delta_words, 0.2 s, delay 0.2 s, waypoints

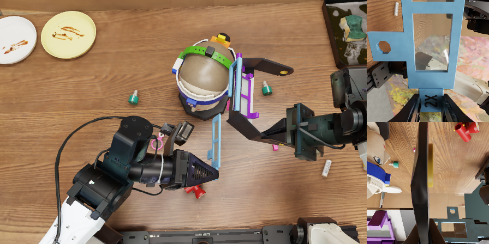R 157 627 182, -72 68 10, -10 3 -99, 5. L 36 623 103, 94 35 -4, 34 -94 -3, 19. Camera 888, -3 94 33, 100 3 0

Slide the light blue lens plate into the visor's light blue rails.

R right 0 tipaway 0 close 5 L right 10 up 32 away 2 tipaway 1 cw 3 tipright 2 close 19
